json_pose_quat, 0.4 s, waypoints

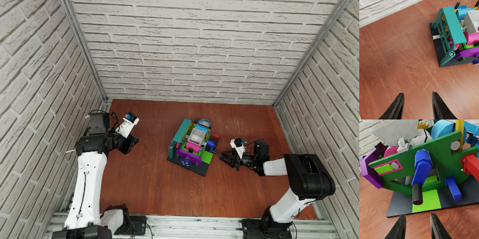R 307 -146 77, 30 90 -30, 86 -39 -32, 34. L 285 274 252, 57 -36 -73, -53 -85 0, 38. Camera -111 93 905, 61 -2 -79, 2 -100 4
{"right": {"position": [0.307, -0.146, 0.077], "rotation": [0.421, -0.724, -0.354, -0.417], "gripper": 0.034}, "left": {"position": [0.285, 0.274, 0.252], "rotation": [0.101, 0.895, -0.259, 0.350], "gripper": 0.038}}

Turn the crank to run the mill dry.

{"right": {"position": [0.312, -0.140, 0.089], "rotation": [0.417, -0.702, -0.361, -0.451]}, "left": {"rotation": [0.102, 0.894, -0.259, 0.350], "gripper": 0.039}}
